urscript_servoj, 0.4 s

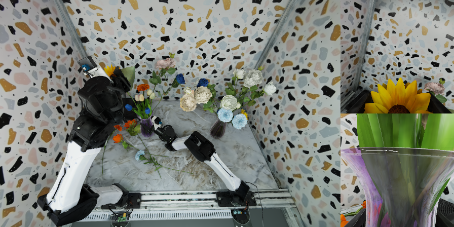R joints 48 153 96 77 -7 2, 431 202 149, 53 78 33, 82 -57 1, 75. L joints -34 73 113 -36 -49 -17, 299 262 591, 96 27 6, 23 -91 35, 63. Camera -130 61 881, 64 -2 -76, -2 -100 1
servoj([0.8389, 2.6663, 1.6718, 1.3381, -0.1267, 0.0383]) # right
rq_move(49) # right
servoj([-0.5918, 1.2701, 1.9675, -0.6212, -0.8484, -0.3012]) # left
rq_move(83) # left

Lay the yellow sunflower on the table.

rq_move(66) # right
servoj([-0.6235, 1.2337, 2.0754, -0.9202, -0.8935, -0.2657]) # left
rq_move(97) # left
